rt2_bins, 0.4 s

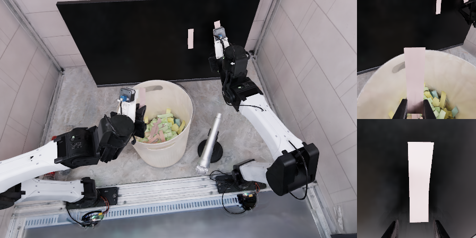R 406 -246 373, 99 -5 -11, -1 -96 28, 39. L 187 49 347, 86 -39 -32, -41 -91 -2, 17. Camera -181 -44 881, 51 -3 -86, -10 -99 -2

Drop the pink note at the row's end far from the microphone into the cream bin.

0 128 128 128 128 129 129 143 128 128 128 128 128 128 251
